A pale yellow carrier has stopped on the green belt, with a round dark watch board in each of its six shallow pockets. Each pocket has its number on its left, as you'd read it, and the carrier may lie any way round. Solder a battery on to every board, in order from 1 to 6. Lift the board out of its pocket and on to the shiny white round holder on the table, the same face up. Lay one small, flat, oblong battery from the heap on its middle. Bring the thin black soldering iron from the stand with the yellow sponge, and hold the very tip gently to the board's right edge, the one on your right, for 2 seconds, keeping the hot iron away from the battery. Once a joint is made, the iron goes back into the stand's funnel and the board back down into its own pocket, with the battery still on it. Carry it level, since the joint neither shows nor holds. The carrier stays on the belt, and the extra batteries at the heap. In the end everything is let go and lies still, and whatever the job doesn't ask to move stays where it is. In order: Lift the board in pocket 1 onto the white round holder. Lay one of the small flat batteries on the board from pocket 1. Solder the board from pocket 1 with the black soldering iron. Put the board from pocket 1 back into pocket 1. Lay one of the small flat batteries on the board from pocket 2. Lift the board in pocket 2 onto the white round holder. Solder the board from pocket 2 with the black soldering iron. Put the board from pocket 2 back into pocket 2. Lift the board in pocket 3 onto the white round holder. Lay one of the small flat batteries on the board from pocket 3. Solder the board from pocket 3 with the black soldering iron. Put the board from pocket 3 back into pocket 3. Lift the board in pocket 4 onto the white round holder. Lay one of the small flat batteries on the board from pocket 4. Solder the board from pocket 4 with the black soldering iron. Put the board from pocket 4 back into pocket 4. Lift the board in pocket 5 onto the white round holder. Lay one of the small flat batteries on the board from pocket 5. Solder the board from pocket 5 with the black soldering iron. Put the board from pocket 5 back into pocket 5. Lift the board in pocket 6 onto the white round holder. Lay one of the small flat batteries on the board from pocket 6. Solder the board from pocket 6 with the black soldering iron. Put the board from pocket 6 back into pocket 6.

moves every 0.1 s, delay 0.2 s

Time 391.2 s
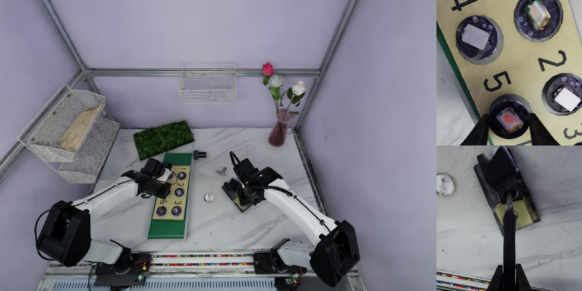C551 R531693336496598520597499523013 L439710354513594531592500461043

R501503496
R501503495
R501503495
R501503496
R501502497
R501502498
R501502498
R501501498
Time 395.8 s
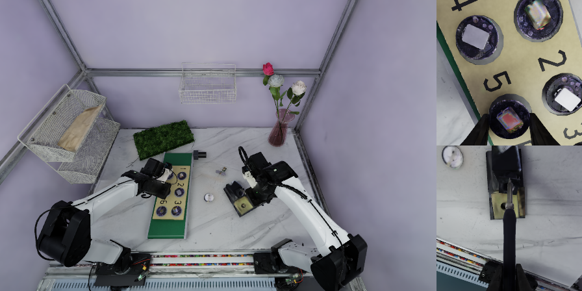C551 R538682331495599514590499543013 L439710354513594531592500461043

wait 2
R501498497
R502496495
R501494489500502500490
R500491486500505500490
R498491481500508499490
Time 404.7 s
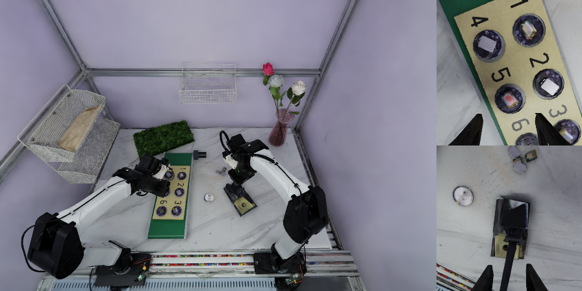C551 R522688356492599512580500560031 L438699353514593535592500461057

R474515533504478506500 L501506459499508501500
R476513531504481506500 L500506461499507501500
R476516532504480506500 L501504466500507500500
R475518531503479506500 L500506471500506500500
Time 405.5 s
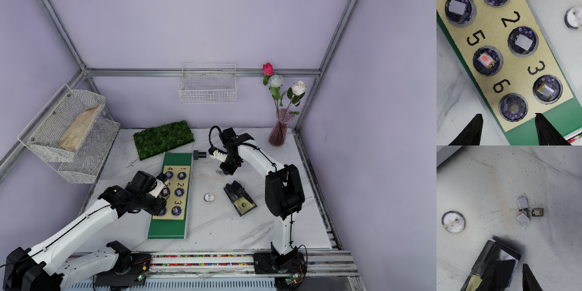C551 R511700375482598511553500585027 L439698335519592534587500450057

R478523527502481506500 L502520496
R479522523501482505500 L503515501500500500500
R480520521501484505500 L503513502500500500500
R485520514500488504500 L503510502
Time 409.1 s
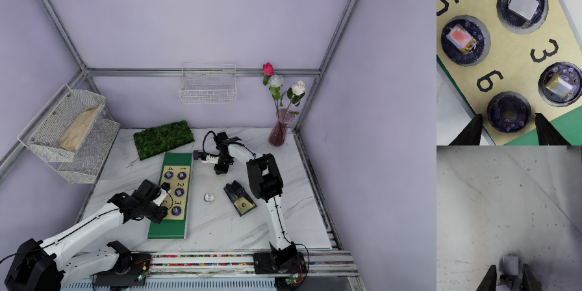C551 R501722389472596506524501597027 L438711331517594528586500449057

R498504501 L500502503
R499503501 L500502502
R499502500 L500502502
R499503500 L500502501
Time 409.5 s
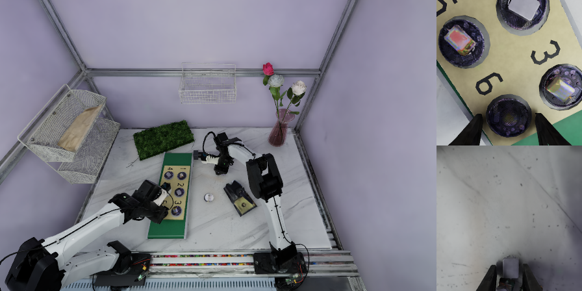C551 R500723389472596506524501597027 L439711331517594529586500449057

R499502500 L499502501
hold
hold
hold
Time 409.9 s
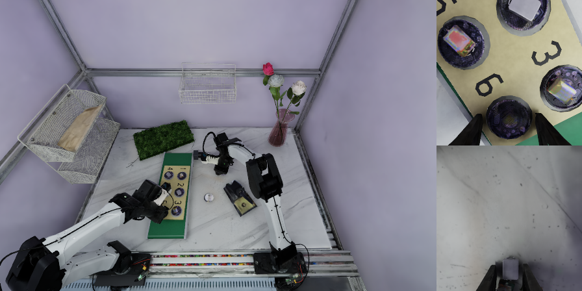C551 R500724389472596506524501597027 L439712331517594529586500449057

hold
hold
R500500500500500500483
R500500500500500499483
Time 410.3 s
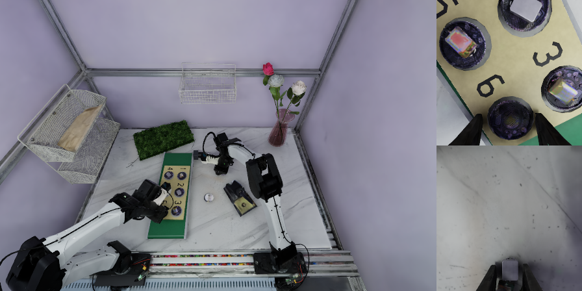C551 R500724389472596506524501597027 L439712332517594529586501448057

R500500500500500499490 L500501499499500500480
R501500500500500500495 L500501499499500500480
R501499501500500500495 L499501499499499501488
R501499500500500500495 L499501499499499501494
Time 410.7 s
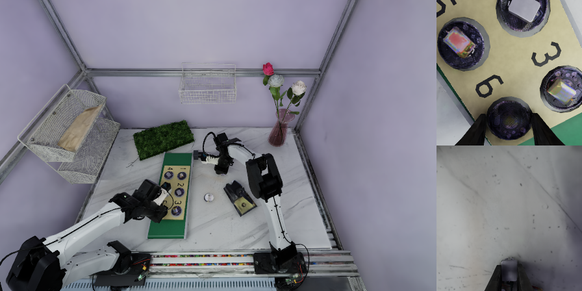C551 R500724389472596506524501597015 L439712332517594528585500448046

R500499500500500500505 L499501499499499501494
L499501499499499501494
L499501499499500501504
hold
R500494500
R500490500501500500500
R499478501 L499494500500500500500
R499466503503500499500 L499487500
R500464503501500494500 L501472501501500500500
R501467503500500488500 L504458502502501499500
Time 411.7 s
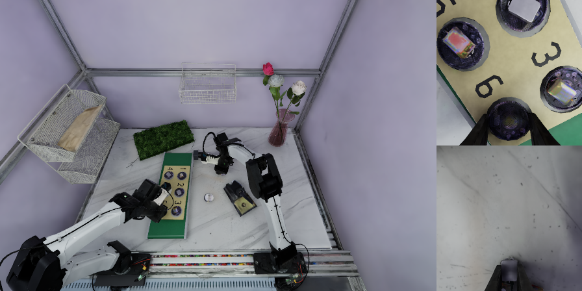C551 R501723389473596505524502597015 L439712332517594528585500448043

R500476499499500489500 L506460505504501498500
R503491492495501485500 L514467507503504498500
R508502486491501482500 L523478507501508499500
R509502489492502483500 L534485512501512500500
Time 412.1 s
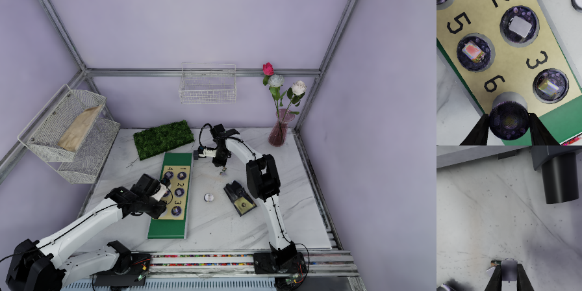C551 R499712392478597509523496597015 L440703333518594528585500448043

R508499491494501487500 L542489518502514499500
R508496490495501490500 L544491520503515498500
R507495492497501493500 L547491523505515496500
R505497494498501495500 L550489525506516494500
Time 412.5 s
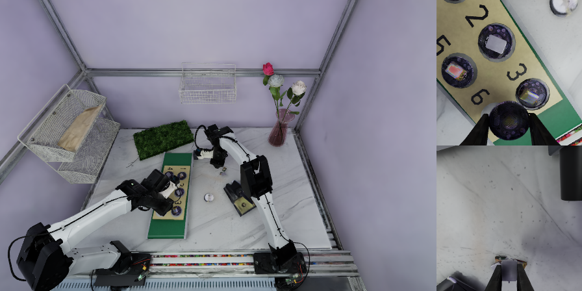C551 R500714391491600503523499597015 L448703335517596523579500439043

R503498495499501497500 L552489526506517494500
R501497496 L543488521506513494500
R499497498 L544489520505514494500
R499497499 L545491519505515494500
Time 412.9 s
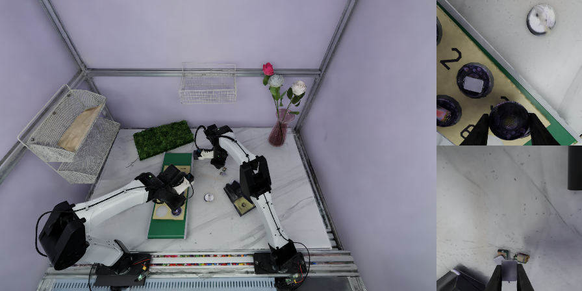C551 R501713390495600501524500597015 L460704340519596520570501428043

R500497500 L552493522504517494500
R500497501 L543493518504514494500
R500497502 L543495517504514494500
R500497502 L543498517504514494500
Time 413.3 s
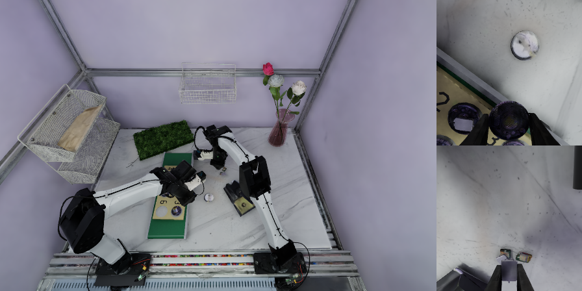C551 R501713389497600500524501597015 L471706345522596518560501420043

R500498502 L544499517504514495500
R500497502 L543505516503514495500
R499498501 L538507513503512495500
R499498501 L532505512503510495500
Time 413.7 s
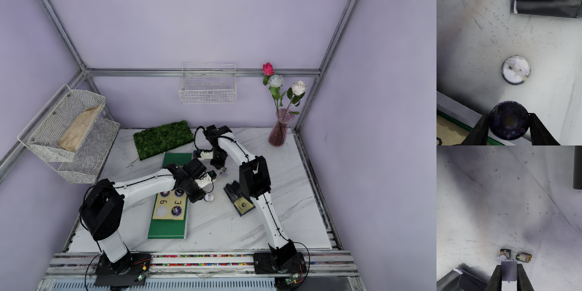C551 R501713389497600500524501597015 L481710350524596515551501414043

R500498501 L525506508503508495500
R499498501 L520505506503506494500
R500498501 L518504506503505494500
R500498501 L516505504502504495500
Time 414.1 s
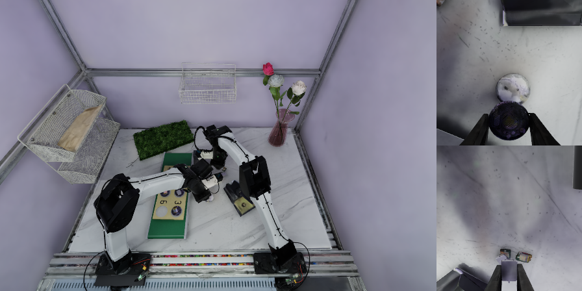C551 R501713389497600500524501597015 L486716352525596513545500411043

R500498501 L513507501501504496500
R500498500 L511506500501503497500
L510506499501503497500
L509506498500503497500
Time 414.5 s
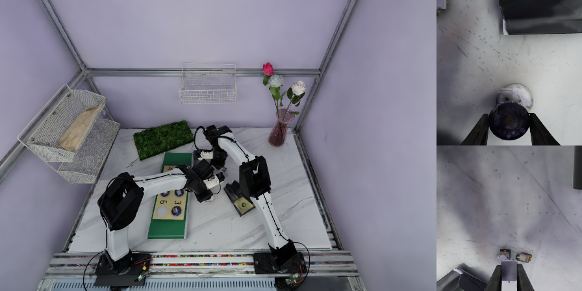C551 R501713389497600500524501597015 L488718353527595514543501410043

L508507498500503497500
L508506498500503497500
L508503498500503497500
L509500499501502497500
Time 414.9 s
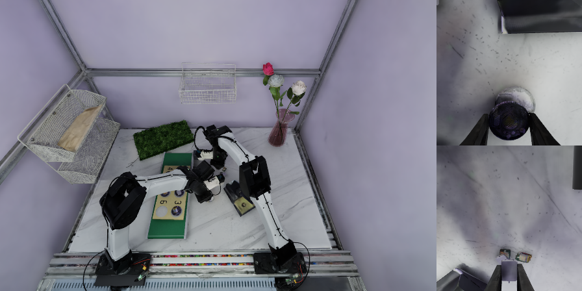C551 R501713389497600500524501597015 L488720353527595514543501410043

L509499499501502497500
L508499499501502497500
L507499498500502497500
L506499498500502498500
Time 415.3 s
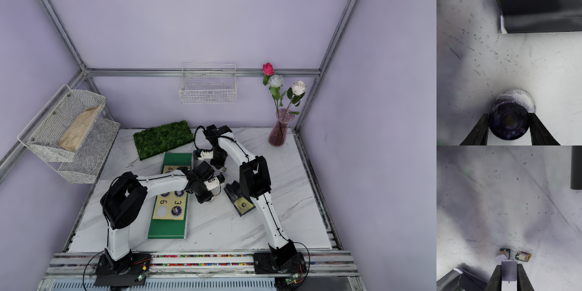C551 R501713389496600501524500597015 L489721354527595514543501410043

L505499498
L503499499
L502499500
hold
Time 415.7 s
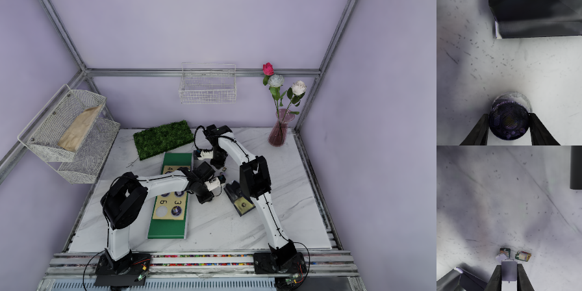C551 R501713389496600501524500597015 L490721353529595514542500409043

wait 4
L500500501
L500502501
L499503500
L499503500499500500500
L499503500
L499503500
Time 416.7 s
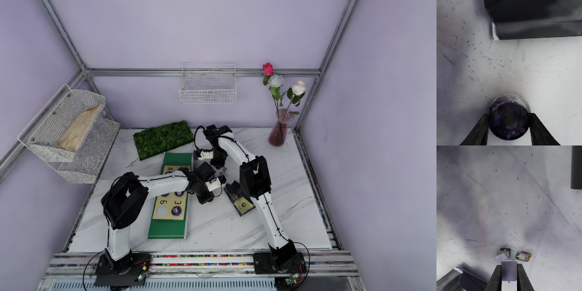C551 R501713389497600501524500597015 L490721353529595513541500409043

L499501500500500501515
L499500500500500500515
L499499500500500500510
hold
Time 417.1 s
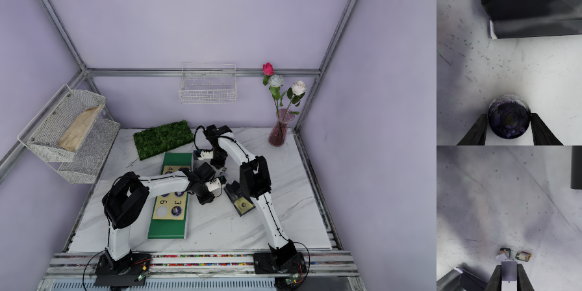C551 R501713389497600501524500597015 L490722353529595512541499409052

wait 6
L500491500
L500483501501500499500
L499468500502499498500
L498454501504498496500
L500454502504498496500
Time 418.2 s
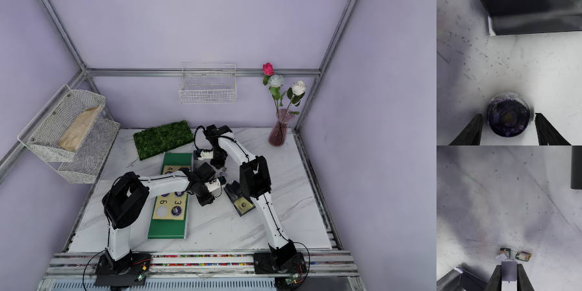C551 R501713389497600501524500597015 L490722352528595511540499409057

L491457498505494494500
L480466493505491494500
R499495499500501501500 L466472485504487494500
R499490498501502501500 L461474486505484494500
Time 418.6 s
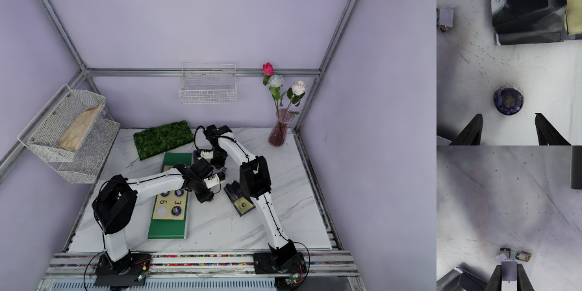C551 R501713389497600501524500597015 L489711351532593515541501409057

R498487498502503502500 L465475491506483493500
R496484493504508503500 L466480493507482492500
R493481488506512505500 L464486492507481491500
R491482488506513505500 L466490493507482492500
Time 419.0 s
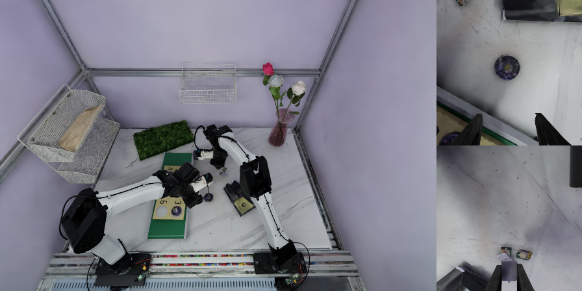C551 R501712388496600501526500597015 L477704344535591521551500414057

R485486486507517506500 L465492493507482492500
R483492486508521507500 L466493494508481492500
R484498480506525507500 L467496494507482493500
R484497481507527507500 L470496496506483494500
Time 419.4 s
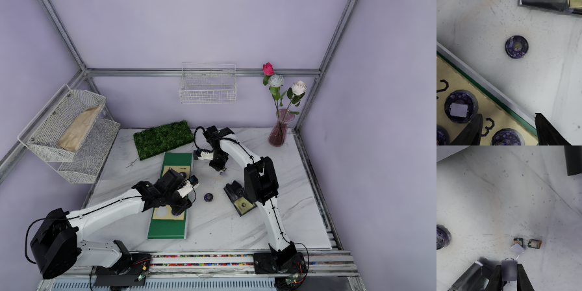C551 R501707382494600505539498592015 L465703339537588530563500422057

R483494485509528508500 L480496501505487495500
R484493486509529508500 L485498503504489497500
R485493486509529507500 L492498505503492498500
R485494486509530507500 L495498506502494498500
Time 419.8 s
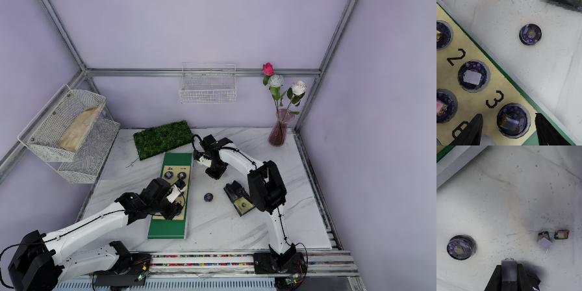C551 R497708371491599509559498581015 L457702335536585538572500431057

R485495485509530507500 L497497506503495498500
R486495485508530507500 L497497506503496498500
R487495486508531507500 L498497505503496498500
R488494487508531507500 L498497505503496498500
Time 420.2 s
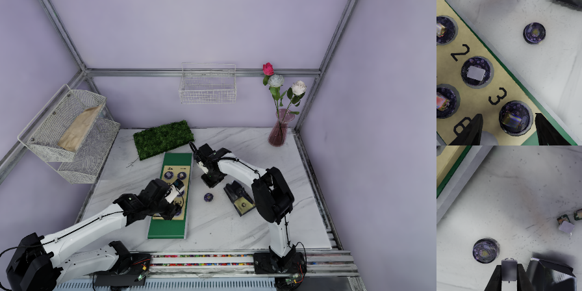C551 R494708362489598516578499563015 L456703335536585539574500433057

R489499487508529506500 L498497505502497499500
R490503489508527505500 L499498504502497499500
R493511496507521503500 L499499503
R495516503506515502500
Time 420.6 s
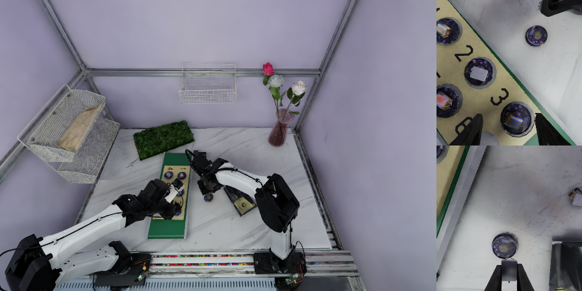C551 R490708354489597522591501541015 L455702336536584541575500434057

R497516508505511501500
R497516510505507500500
R496513509505505499500
R497515507504503498500
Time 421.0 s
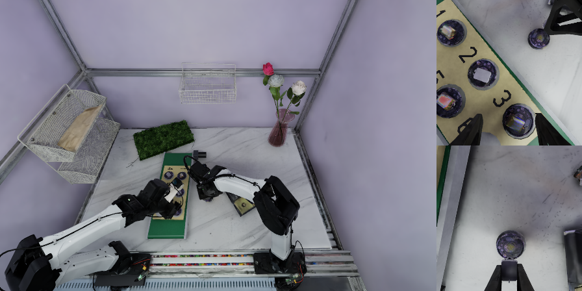C551 R490711352491596525596502528015 L455702337536583543577500436057

R498517506503502497500
R500519505502501497500
R500519505502501496500
R500517505502501496500
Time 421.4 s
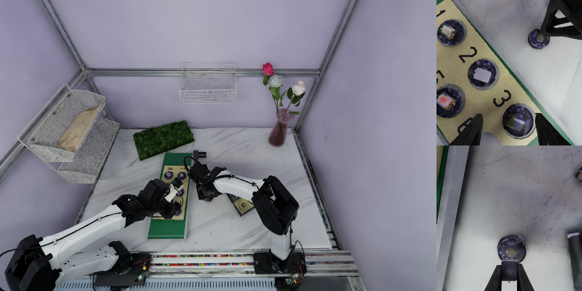C551 R489713352490596527597503526015 L455702337535583543577500436057

R500515506502501496500
R500515505501501496500
R501513505502501496500
R501511505502501497500
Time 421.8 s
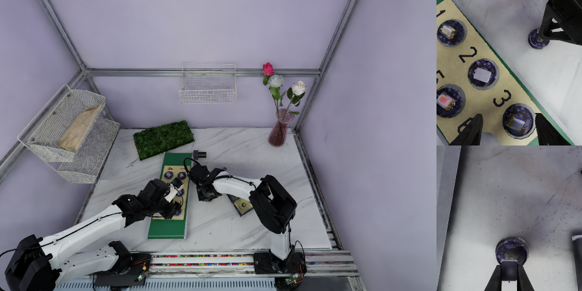C551 R489716352491596526597502526015 L455702337535583543577500436057

R500509505502501497500
R500509505502501497500
R501509505502501497500
R501509505502501497500
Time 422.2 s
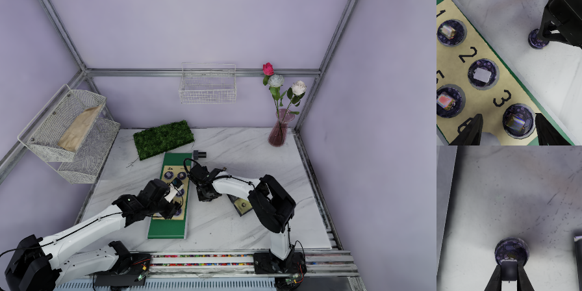C551 R489717352492596526597502526015 L455702337535583543577500436057

R500507504502500497500
R500504503
R499501502
R498499502
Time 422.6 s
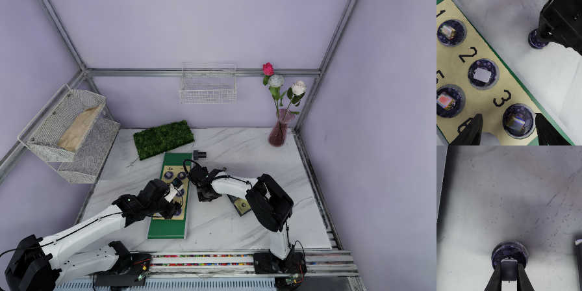C551 R490719353494596526597499525015 L455702337535583543577500436057

R499499501
hold
hold
R499501500
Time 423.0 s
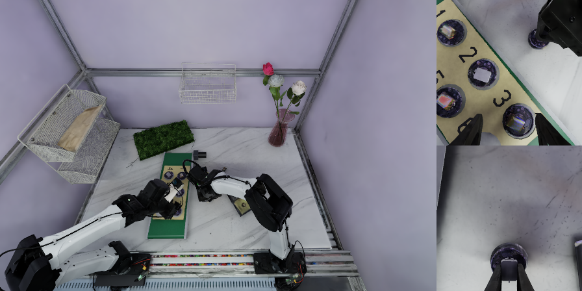C551 R490719353495596528597498525015 L455702337535583543577500436057

R500503499499500500500
R500505499
R501507498498500499500
R501505498
R501504498
R500501499499500500515
R500500499499500500515
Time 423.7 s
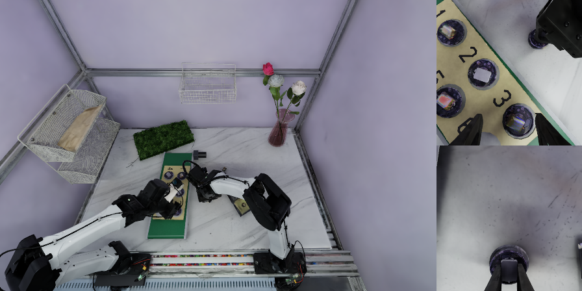C551 R490721353496596527597497525015 L455702337535583543577500436057

R500500499499500500510
hold
hold
hold
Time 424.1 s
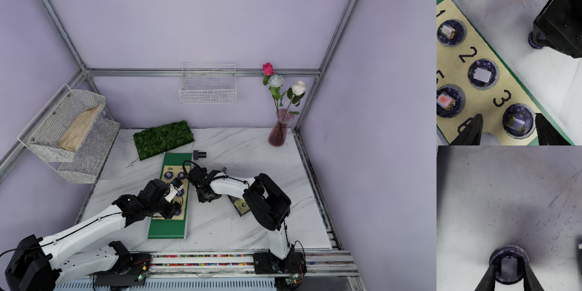C551 R490721353496596527597497525029 L455702337535583543577500436057

R499488500500500501500
R498477501502500503500
R501456500503500504522
R504437499504500505522
R519430494504499505512
R535435490504498504500
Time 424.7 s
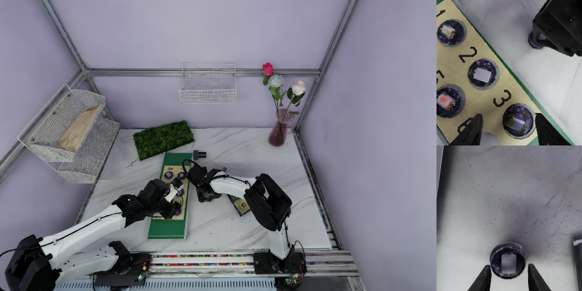C551 R490717353496596527597497525045 L455702337535583543577500436057

R554448481501497501500
R566460477499497499500
R570466474498496497500
R568466472498494497500
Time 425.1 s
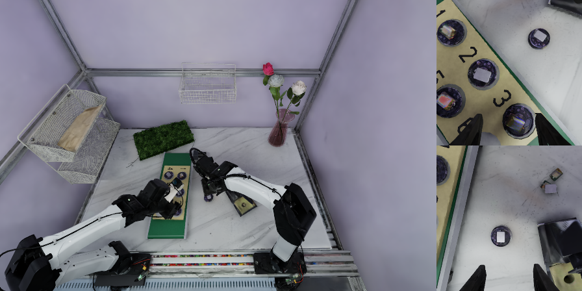C551 R498696352489594533597502525051 L455702337535583543577500436057

R562468473498493497500
R558471473498493497500
R548480474497493497500
R538487477496493497500
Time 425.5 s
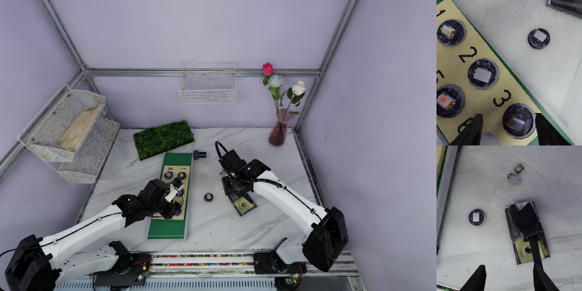C551 R518683347489593535597502526051 L455702337535583543577500436057

R525494481496494498500
R516504486496494498500
R510510490496495499500
R508513492497496499500
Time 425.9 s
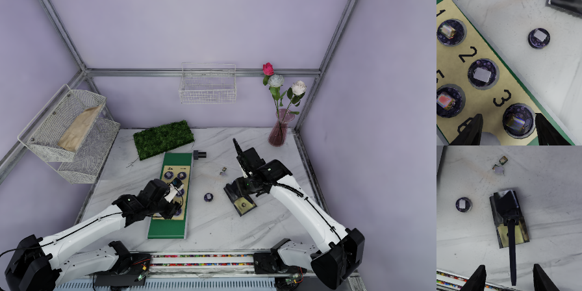C551 R530678342491594533596499528051 L455702337535583543577500436057

R506513493497497500500
R503511496
R501509498500498501500
R499509499500499501500
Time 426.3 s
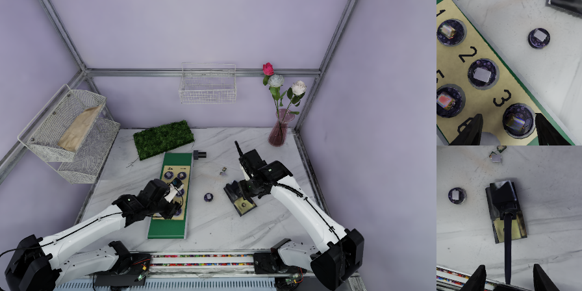C551 R532681340492595529595498531051 L455702337535583543577500436057

R499506500
R499506501
R499506501499499501500
R499506500
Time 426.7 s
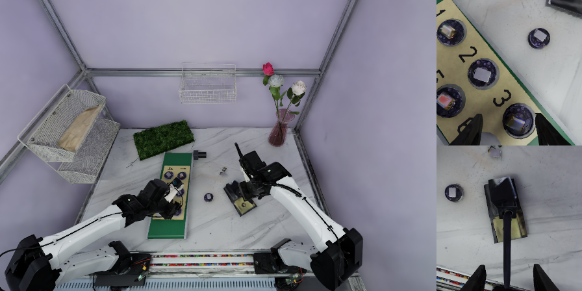C551 R532683340493596528595498531051 L455702337535583543577500436057

R499505500
R499502499
hold
hold
